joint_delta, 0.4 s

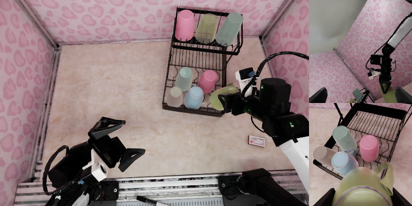R joints 8 60 53 -36 -11 0, 308 -232 225, 68 28 -68, 27 -95 -12, 74. L joints -22 41 14 75 50 8, 128 110 384, 12 -87 48, -62 -44 -65, 90. Camera 27 52 860, 38 -1 -93, -4 -100 -1

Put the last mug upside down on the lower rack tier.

R495531477507524431459 L517515496478536479500
